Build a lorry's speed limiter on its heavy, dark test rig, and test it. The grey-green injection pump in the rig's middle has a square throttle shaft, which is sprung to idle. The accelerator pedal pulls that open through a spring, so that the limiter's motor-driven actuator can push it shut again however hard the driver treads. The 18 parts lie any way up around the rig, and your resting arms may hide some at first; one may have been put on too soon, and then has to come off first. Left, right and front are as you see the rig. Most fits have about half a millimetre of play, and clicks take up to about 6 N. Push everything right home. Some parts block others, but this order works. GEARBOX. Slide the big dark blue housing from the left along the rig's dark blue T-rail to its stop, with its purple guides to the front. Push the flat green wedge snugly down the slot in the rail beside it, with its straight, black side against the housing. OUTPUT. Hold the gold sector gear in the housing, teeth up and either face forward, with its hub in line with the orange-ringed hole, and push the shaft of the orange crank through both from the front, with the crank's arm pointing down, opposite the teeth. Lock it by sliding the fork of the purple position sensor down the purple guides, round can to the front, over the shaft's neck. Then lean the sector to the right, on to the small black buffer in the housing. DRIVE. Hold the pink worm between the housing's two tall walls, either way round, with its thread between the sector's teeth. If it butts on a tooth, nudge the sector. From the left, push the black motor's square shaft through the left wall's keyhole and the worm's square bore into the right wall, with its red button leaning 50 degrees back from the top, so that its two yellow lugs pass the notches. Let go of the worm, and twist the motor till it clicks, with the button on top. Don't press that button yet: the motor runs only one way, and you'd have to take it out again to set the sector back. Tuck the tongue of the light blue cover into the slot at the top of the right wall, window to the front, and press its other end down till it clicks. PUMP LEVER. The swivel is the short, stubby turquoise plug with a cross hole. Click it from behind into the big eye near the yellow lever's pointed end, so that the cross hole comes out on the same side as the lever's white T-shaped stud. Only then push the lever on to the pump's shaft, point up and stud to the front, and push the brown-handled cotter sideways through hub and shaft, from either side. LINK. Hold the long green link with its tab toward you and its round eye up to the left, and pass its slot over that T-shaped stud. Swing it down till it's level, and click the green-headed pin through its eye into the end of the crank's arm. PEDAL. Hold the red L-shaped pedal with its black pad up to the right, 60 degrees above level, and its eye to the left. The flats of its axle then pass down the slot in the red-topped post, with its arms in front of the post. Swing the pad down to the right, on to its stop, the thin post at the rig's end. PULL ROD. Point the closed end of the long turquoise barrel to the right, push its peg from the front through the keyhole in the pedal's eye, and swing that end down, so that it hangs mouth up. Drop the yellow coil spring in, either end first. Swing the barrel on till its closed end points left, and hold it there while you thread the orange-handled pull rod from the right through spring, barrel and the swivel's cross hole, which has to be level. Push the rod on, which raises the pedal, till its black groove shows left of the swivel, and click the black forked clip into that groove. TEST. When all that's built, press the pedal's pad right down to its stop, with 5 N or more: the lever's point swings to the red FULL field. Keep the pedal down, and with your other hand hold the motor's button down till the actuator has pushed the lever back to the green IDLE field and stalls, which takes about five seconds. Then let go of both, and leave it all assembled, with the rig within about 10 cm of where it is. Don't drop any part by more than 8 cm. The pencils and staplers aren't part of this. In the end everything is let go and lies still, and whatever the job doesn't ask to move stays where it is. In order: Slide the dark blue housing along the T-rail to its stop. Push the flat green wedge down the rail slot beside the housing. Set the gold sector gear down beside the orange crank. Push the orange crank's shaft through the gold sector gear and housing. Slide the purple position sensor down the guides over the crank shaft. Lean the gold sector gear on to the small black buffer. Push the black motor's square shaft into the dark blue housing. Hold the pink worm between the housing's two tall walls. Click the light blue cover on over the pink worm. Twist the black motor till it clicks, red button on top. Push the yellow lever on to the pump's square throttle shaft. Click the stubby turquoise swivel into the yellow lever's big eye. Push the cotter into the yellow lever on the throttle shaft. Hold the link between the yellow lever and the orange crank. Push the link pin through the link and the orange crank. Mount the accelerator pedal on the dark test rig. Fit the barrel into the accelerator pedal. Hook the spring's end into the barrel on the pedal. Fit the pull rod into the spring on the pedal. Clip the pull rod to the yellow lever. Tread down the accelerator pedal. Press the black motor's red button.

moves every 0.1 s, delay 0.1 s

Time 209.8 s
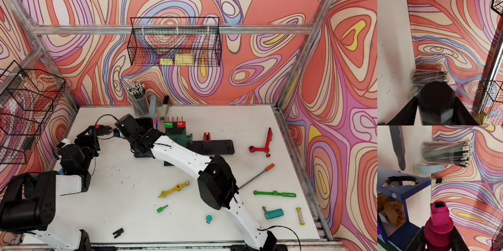C550 R457668395497545589494411545031 L399678390494508599501400509046

R495495498503501505490
R494495498503501505490
R495495498503501504490
R495495497501501504490
